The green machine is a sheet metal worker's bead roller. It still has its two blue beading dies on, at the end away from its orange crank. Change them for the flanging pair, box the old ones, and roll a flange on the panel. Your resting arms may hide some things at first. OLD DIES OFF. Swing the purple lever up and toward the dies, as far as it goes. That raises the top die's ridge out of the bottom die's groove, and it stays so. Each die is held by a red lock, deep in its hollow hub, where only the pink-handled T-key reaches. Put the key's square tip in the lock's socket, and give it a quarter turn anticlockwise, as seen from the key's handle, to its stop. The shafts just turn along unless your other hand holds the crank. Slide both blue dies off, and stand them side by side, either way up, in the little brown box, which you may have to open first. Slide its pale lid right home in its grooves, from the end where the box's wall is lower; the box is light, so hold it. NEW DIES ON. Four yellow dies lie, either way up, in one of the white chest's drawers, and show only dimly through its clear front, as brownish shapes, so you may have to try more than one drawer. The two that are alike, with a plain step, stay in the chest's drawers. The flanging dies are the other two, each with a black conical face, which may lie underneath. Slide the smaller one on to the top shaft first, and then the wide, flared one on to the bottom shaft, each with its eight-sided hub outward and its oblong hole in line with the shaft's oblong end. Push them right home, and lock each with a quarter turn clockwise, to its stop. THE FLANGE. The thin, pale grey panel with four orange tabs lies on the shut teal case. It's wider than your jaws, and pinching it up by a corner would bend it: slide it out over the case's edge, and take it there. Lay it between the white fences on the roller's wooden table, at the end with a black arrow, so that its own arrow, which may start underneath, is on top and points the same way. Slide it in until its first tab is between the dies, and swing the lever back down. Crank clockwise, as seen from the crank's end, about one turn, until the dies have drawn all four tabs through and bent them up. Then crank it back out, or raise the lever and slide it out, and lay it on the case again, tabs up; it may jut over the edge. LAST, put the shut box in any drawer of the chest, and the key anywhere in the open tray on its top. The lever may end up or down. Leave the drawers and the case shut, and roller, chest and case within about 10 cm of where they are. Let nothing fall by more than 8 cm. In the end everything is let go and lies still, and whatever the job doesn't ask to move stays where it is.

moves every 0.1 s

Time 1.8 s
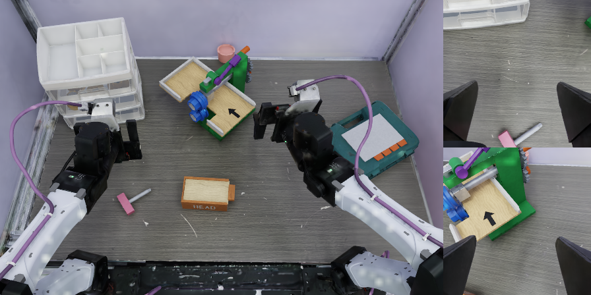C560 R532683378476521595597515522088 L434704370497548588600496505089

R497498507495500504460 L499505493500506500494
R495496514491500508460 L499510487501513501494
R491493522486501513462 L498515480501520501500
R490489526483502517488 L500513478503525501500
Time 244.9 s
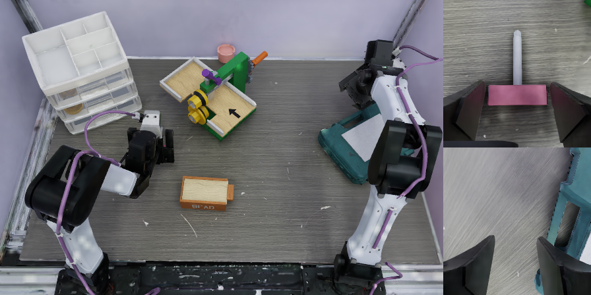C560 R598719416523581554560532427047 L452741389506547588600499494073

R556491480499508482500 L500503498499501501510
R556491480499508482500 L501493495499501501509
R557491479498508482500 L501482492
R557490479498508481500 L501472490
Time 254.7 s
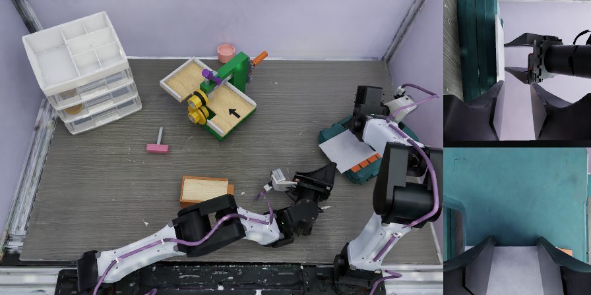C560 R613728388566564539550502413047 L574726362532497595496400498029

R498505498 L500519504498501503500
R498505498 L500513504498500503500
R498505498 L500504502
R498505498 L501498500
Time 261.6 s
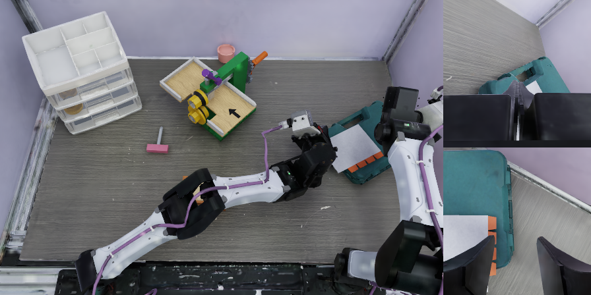C560 R615700362569564534547496412047 L569711386524508597576437486000

L500429500507501490500
L496427502508500495500
L492420505510500502500
L493420505510500500500
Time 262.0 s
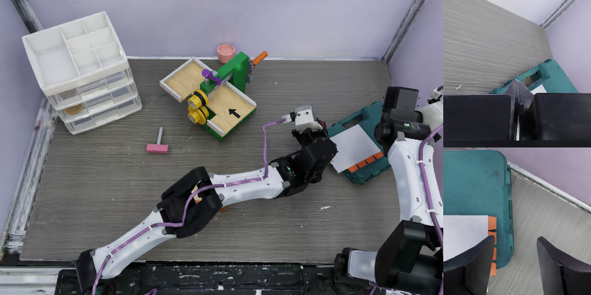C560 R615700362569564534547496412047 L568708388523509597583446485000

L495420503509500494500
L499426499507501489500
L495424500508501495500
L496429499508501494500
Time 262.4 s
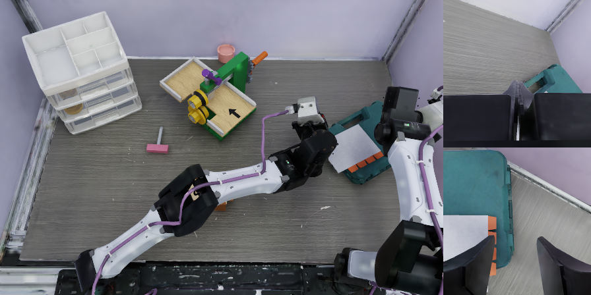C560 R615700362569564534547496412047 L566704390522508597587454484000

L497428499508501492500
L499429498507501487500
L494422501509500493500
L495424500508500492500
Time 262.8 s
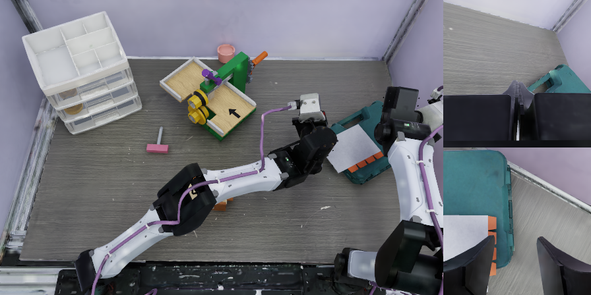C560 R615700362569564534547496412047 L564703391521509597591461484000

L496425499508500490500
L498428498507501487500
L493422500509501493500
L494425499508501493500
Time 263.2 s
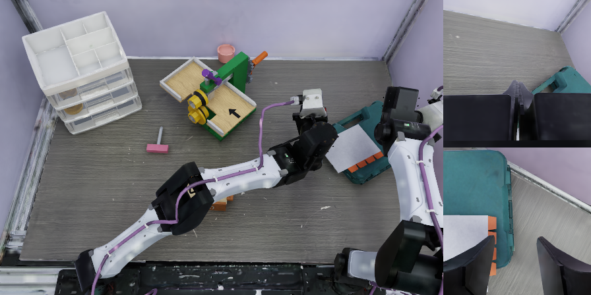C560 R615700362569564534547496412047 L563700392521509597593467483000

L495425499508500491500
L497428498508501487500
L492422500509500493500
L493426499508501493500
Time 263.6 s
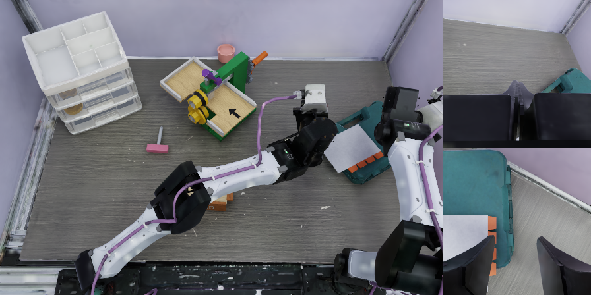C560 R615700362569564534547496412047 L561697393520508598595474483000

L494428498508501491500
L488420500509500495500
L491424498509501494500
L493427497508501492500
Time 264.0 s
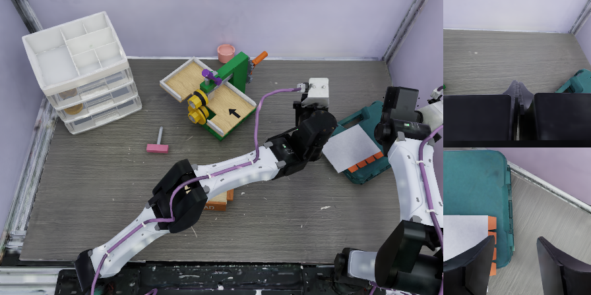C560 R615700362569564534547496412047 L559693395519509598597483483000

L488421499509500496500
L490425498508501493500
L492428498508501491500
L486423499509500496500
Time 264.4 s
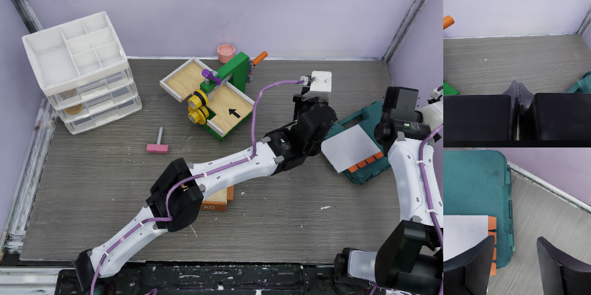C560 R615700362569564534547496412047 L556689396518509598598491483000

L489428498509501494500
L483420499510500500500
L486424497509501496500
L489428496508501493500
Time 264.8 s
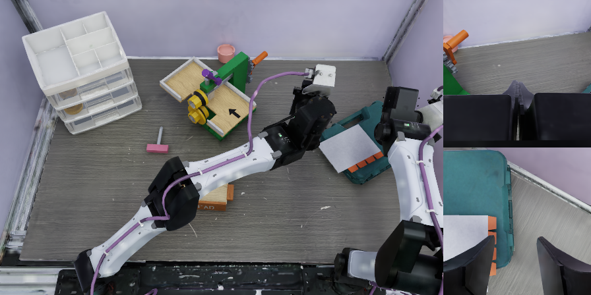C560 R615700362569564534547496412047 L553684397517509598598503483000

L484423497509501497500
L487427496509501494500
L489429495508501492500
L483423496509501496500
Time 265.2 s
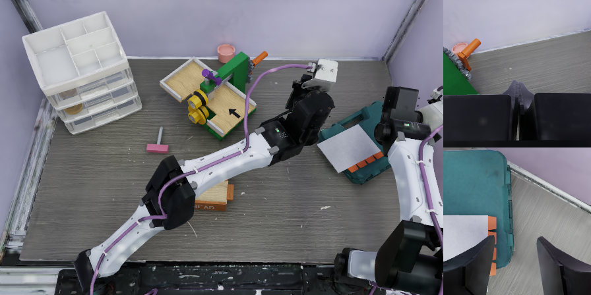C560 R615700362569564534547496412047 L550681398516509598598512483000

L486426495509501494500
L489429494509501491500
L483423495509501495500
L485427494509501493500
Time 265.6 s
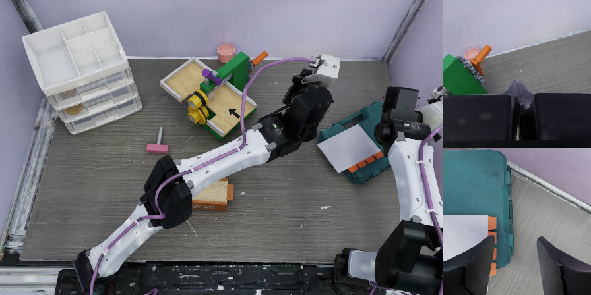C560 R615700362569564534547496412047 L548677399515509598596522483000

L487430494508501492500
L481424495509501496500
L484428494509501494500
L479427493509501500500
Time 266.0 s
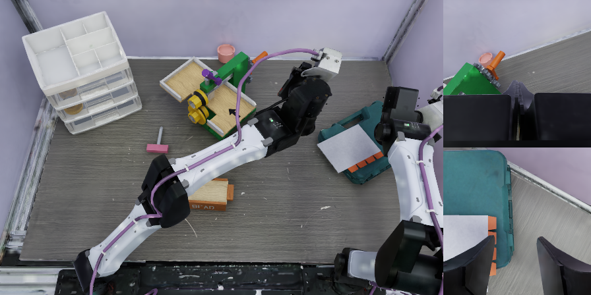C560 R615700362569564534547496412047 L544672400514509599594531484000

L483432492509501496500
L479429491509501501500
L483432491509501496500
L483440488508500501500
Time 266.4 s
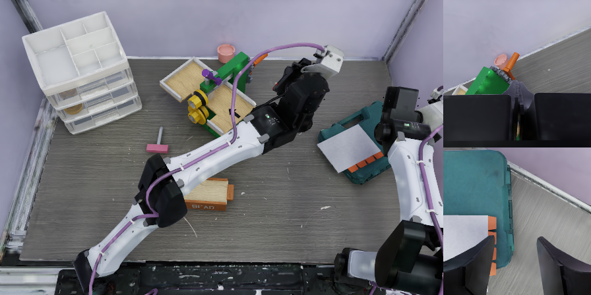C560 R615700362569564534547496412047 L541669400513510599588544484000

L484447485508499504500
L487460479506499509500
L491473474505499512500
L493484469504498514500
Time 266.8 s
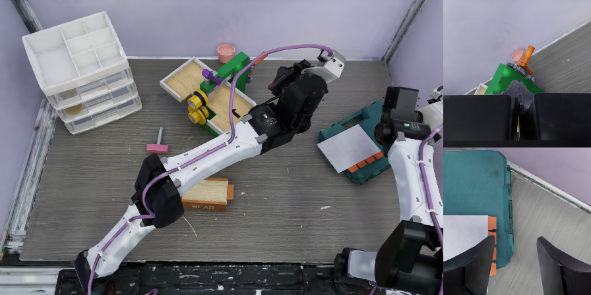C560 R615700362569564534547496412047 L537670399510513599578561484000

L497489466504499515500
L498488463505499515500
L497484465505499513500
L494479466507498511500
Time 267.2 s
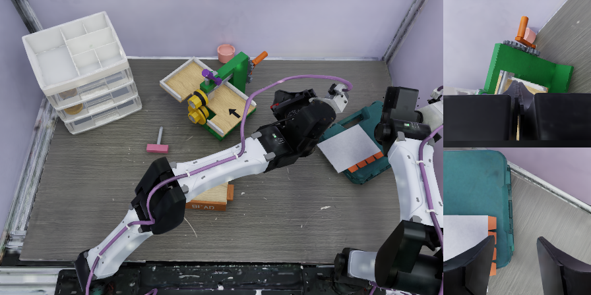C560 R615700362569564534547496412047 L537683390506520598554582480000

L492475468507498510500
L491475467507498510500
L492474467507498509500
L493476469508498509500
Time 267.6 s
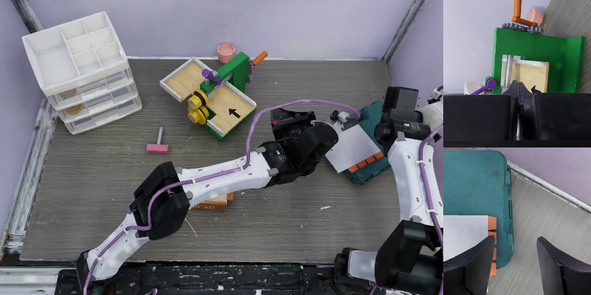C560 R615700362569564534547496412047 L534690383501521598529593479000

L495478471508498510500
L497481476508498510500
L499482479508497510500
L501486482508497511500
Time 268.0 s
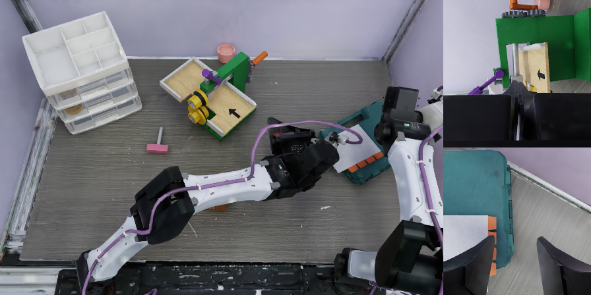C560 R615700362569564534547496412047 L533693378496520598505598481000

L503493482507497512500
L503503485506497511500
L503510487505497508500
L502510490505497504500
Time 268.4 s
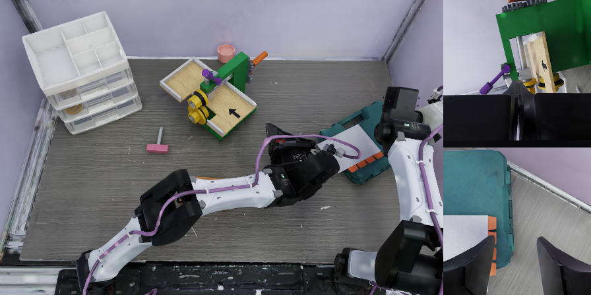C560 R615700362569564534547496412047 L532698376491517598484597482000

L503501491505498498500
L503495492506499493500
L502492494506499490500
L502492495506499488500
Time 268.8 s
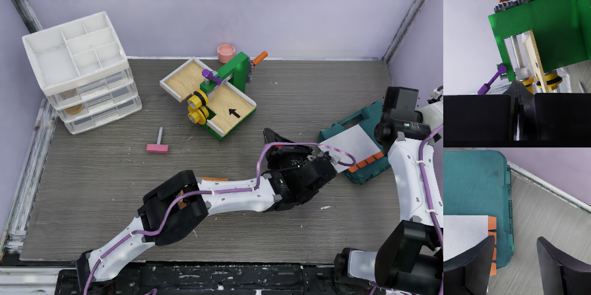C560 R615700362569564534547496412047 L531703376490516598477596482000

L502491496506499487500
L503491496506499487500
L502493496505499488500
L502493496505499488500
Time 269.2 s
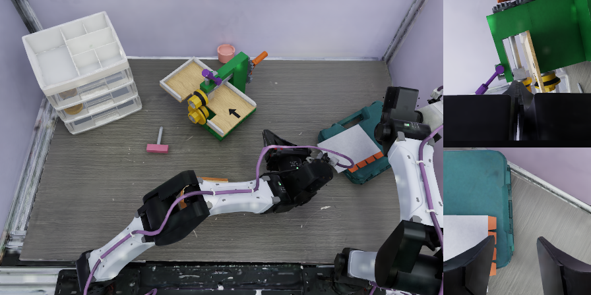C560 R615700362569564534547496412047 L531704376490515598478596483000

L503492496505499488500
L503490496505499488500
L504488496504499488500
L503488496504499488500
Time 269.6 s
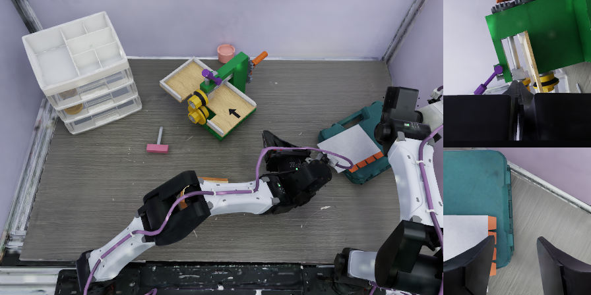C560 R615700362569564534547496412047 L531705376491515598478596483000

L503488496504499488500
L503488496504499488500
L503488496504499488500
L503489497504499490500
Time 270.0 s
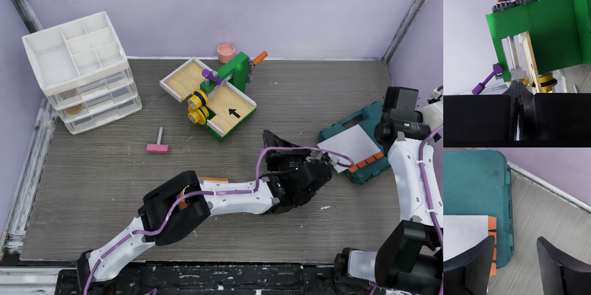C560 R615700362569564534547496412047 L531704376490514599482597485000

L502491498503499493500
L501492499502499495500
L501494498
L501495499
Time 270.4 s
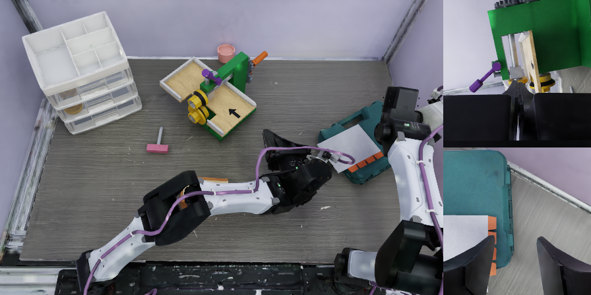C560 R615700362569564534547496412047 L531703376490512599488598486000

L501495499
L502495499
L502495499
L502495499
L501496499
L501496500
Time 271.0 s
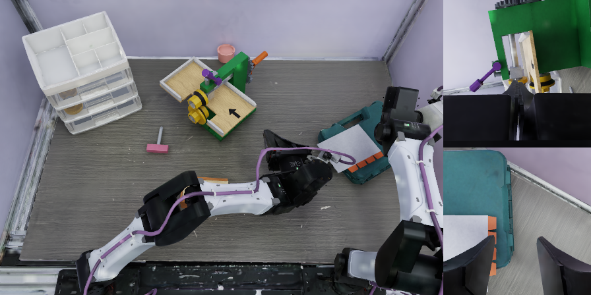C560 R615700362569564534547496412047 L531703375490512599488598487000

L500497500
L500497500
L500498500
L500498500
L500498500
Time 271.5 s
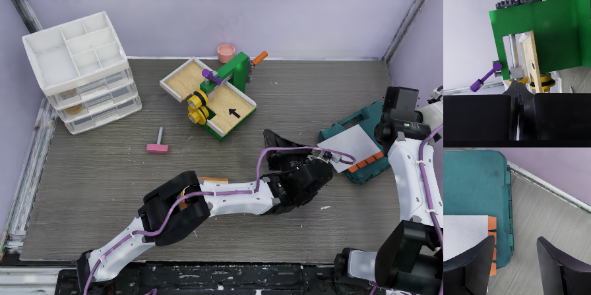C560 R615700362569564534547496412047 L531703375490512599488598487000

hold
hold
hold
hold
hold
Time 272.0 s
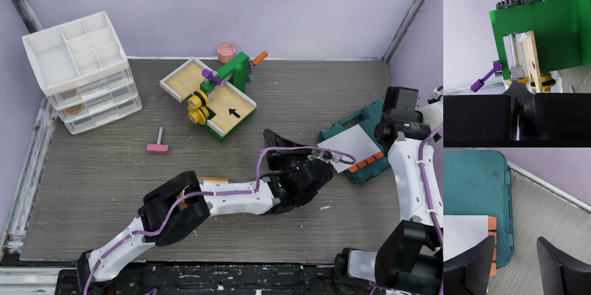C560 R615700362569564534547496412047 L531702375490512599488598487000

hold
hold
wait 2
L502501495500500493500
L505502490500500487500
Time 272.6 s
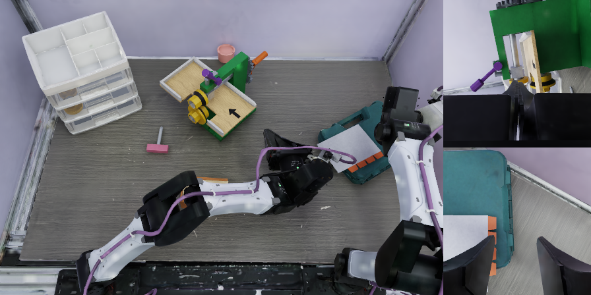C560 R615700362569564534547496412047 L531702375490512599490599487000

L508502484500500479500
L510503480500500475500
L509504478499499472536
L507505478499499471536
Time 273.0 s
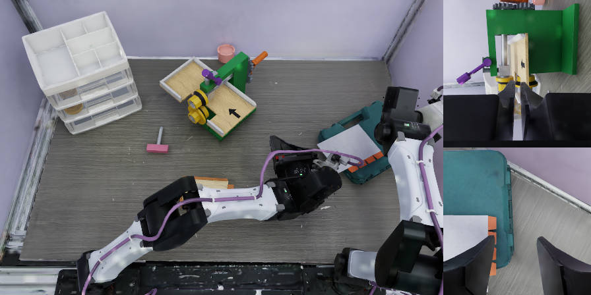C560 R615700362569564534547496412047 L535702369494514599512598487020

L506508480499498471529
L506510482499498471500
L508515487499498470500
L509519490499498470500
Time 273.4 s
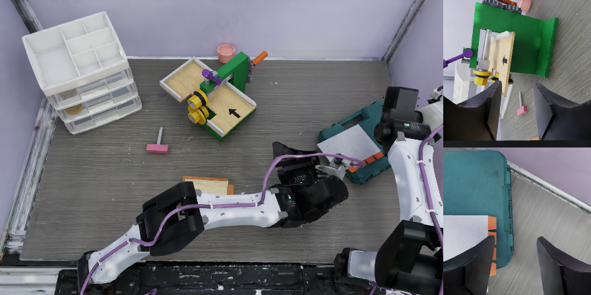C560 R615700362569564534547496412047 L537703363497515599539591487036

L511522494499499470500
L512525497498500470500
L515529498498501470500
L516533498498501470500
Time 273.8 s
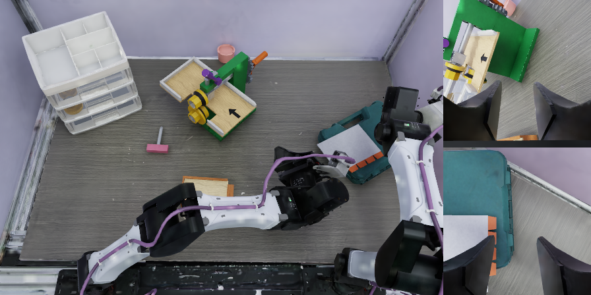C560 R615700362569564534547496412047 L540706362501516599563577487036

L517535497498501470500
L517536496498502470500
L518539496497502471500
L518540496497502471500
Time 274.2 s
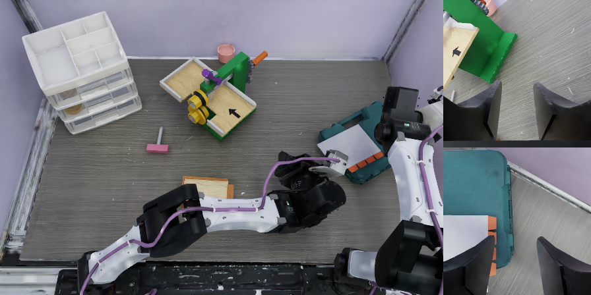C560 R615700362569564534547496412047 L544709361505515599582555487036

L519539496497502471500
L518542496496503472500
L517544495496503473500
L517545495496503473500
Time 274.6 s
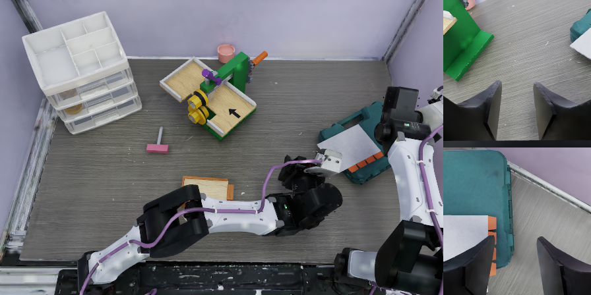C560 R615700362569564534547496412047 L549712361510514599595528486036

L518544495496503473500
L518544494495504474500
L517544493495504474500
L515542493495504474500
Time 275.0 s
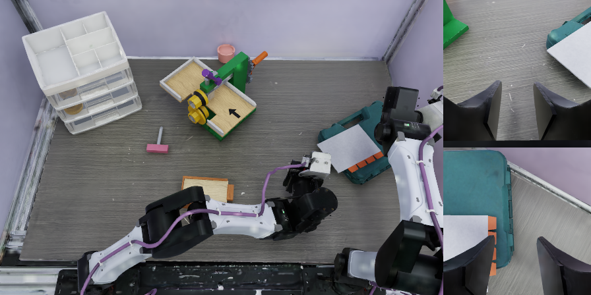C560 R615700362569564534547496412047 L553715360516512598599500484036

L515541493495504474500
L514540492494504474500
L514539492494505474500
L513538491494505474500
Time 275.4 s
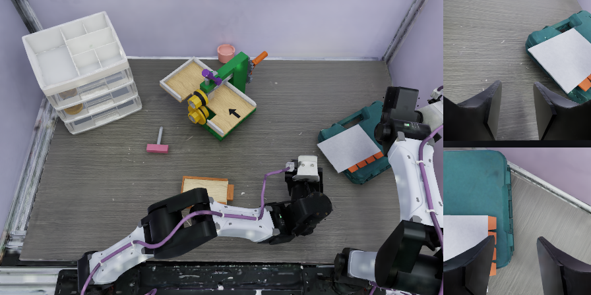C560 R615700362569564534547496412047 L557718358521510597595472483036

L512536491494505474500
L511536491494505474500
L510534490493505475500
L509533490493506475500
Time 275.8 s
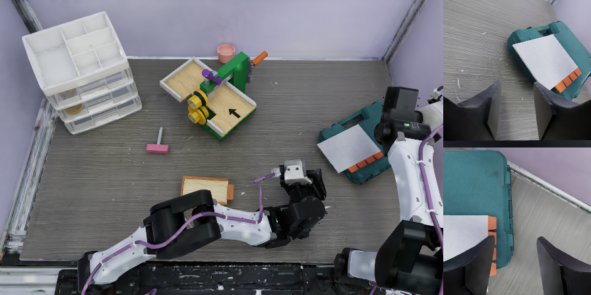C560 R615700362569564534547496412047 L559719357525507597583447483036

L508532489493506475500
L508532489493506475500
L507531489493506475500
L506530488493507475500
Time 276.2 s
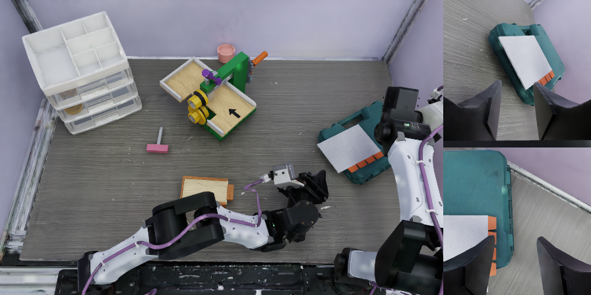C560 R615700362569564534547496412047 L562719355529504596564425484036

L505529489493507475500
L504528490492507475500
L507530494492507475500
L509532498491506476500
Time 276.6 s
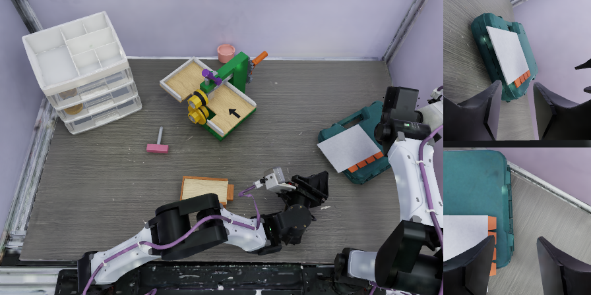C560 R615700362569564534547496412047 L564719353533501594541410486036

L512536503491505476500
L514536509491504476500
L516532512491504474500
L513530516490503474500
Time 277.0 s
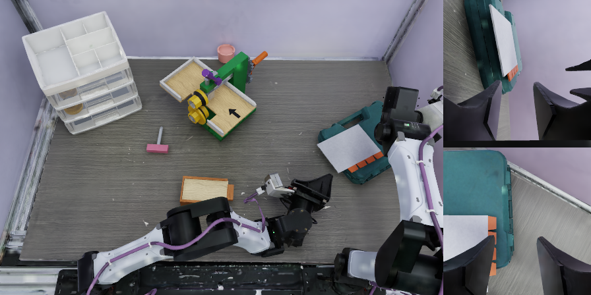C560 R615700362569564534547496412047 L569724353536499593517402493036

L512528526492502479500
L511526534493502484500
L512526538496502492500
L510528535497503498500
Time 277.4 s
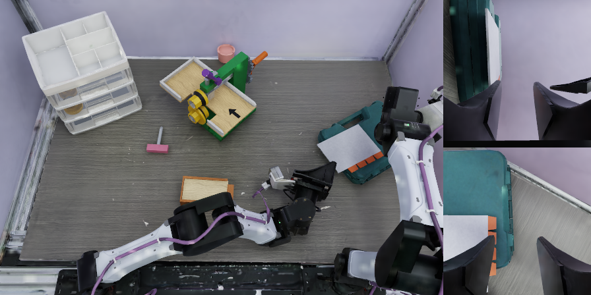C560 R615700362569564534547496412047 L573722363534496594495400497036

L507532525498503503500
L506537518498504506500
L506539515498504508500
L506538515498504508500
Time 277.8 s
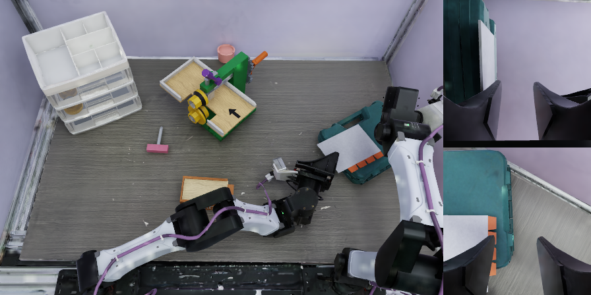C560 R615700362569564534547496412047 L576722368535495594493400498036

L503537514498503508500
L501537514498502507500
L501537513498502507500
L502538512498502507500
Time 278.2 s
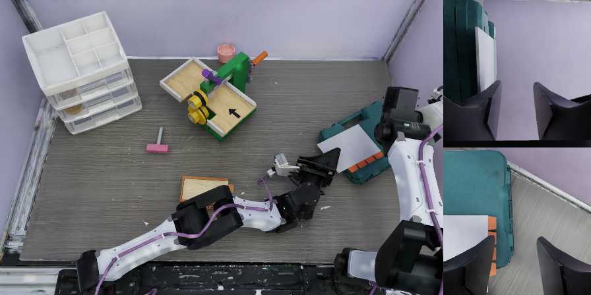C560 R615700362569564534547496412047 L577722371535495594493400498036

L502538513498502507500
L501538514498502507500
L500537512498502507500
L498538510498502507500
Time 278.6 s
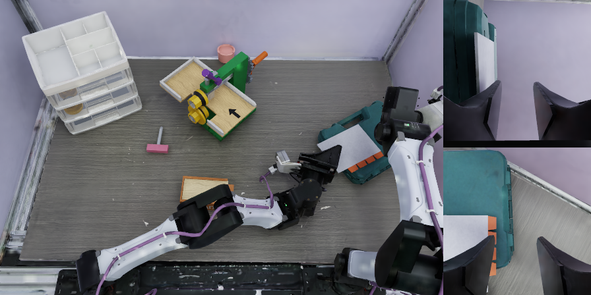C560 R615700362569564534547496412047 L578722373535496594493400498036

L498537507498503507500
L498537505498503507500
L498537505498503506500
L497536505498502506500
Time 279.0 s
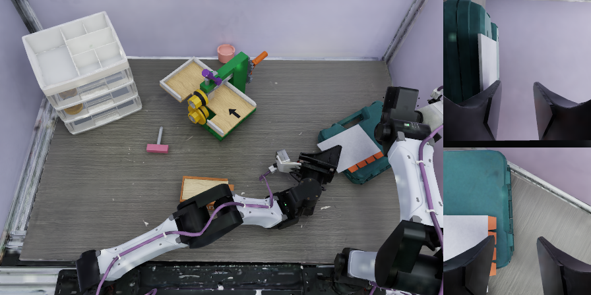C560 R615700362569564534547496412047 L578723373536496593494400498036

L497533505498501506500
L497528504499501506500
L497520503499500505500
L498519502499500506500
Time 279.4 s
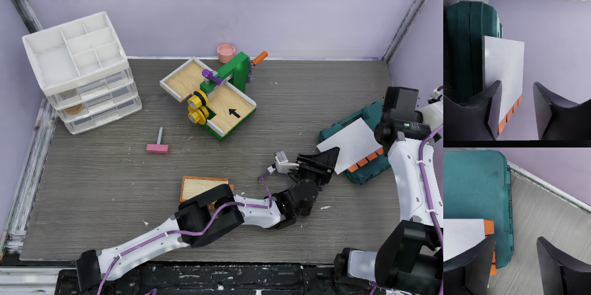C560 R615700362569564534547496412047 L578726374537496593493400498035

L498518502499499506500
L498518502498499507500
L498516502498499507500
L498516502498499507500
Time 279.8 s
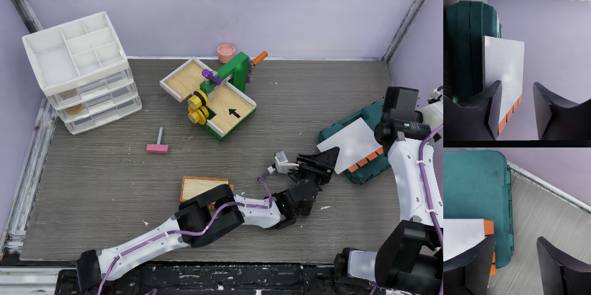C560 R615700362569564534547496412047 L578726374538495593492400498035

L498516502498499507500
L498516501498499506500
L498515501498499506500
L498515502498499506500
L498515502498499506500
L498515502498499506500
L498515501498499506500
L498515502498499506500
L498515502498499506500
L498515501498499506500
L499508501499500505500
L500502501499500504500
L501498501500500503500
L501495501
L501492501
L501489501
L501487500500500502500
L500484501
L500482500500500501500
L500479500
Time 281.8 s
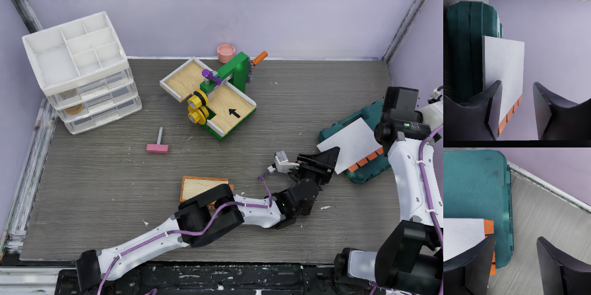C560 R615700362569564534547496412047 L578726374538496593493400498035

L500476500501500499500
L500474500
L499474500
L499474500
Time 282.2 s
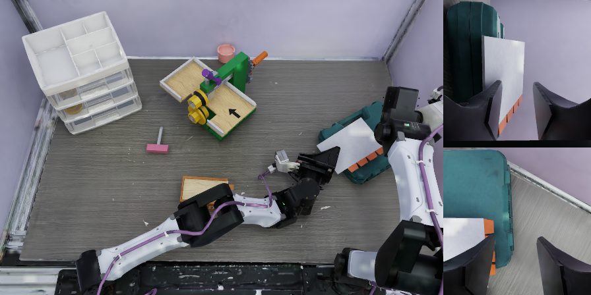C560 R615700362569564534547496412047 L578726374538497593495400499035

L493475496501500500500
L487475492500500502500
L482476489499500503500
L481474487499500502500
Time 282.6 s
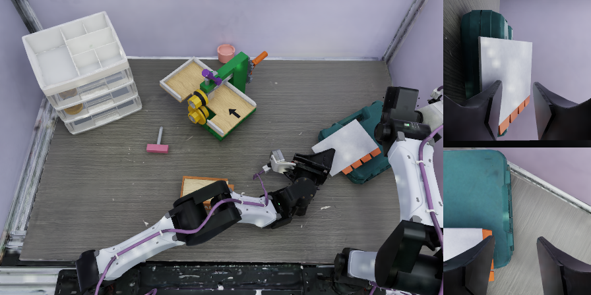C560 R615700362569564534547496412047 L574730373538504593505400502035

L483472485500500500500
L485457485502501495500
L491448487503501491500
L495446488503501489500
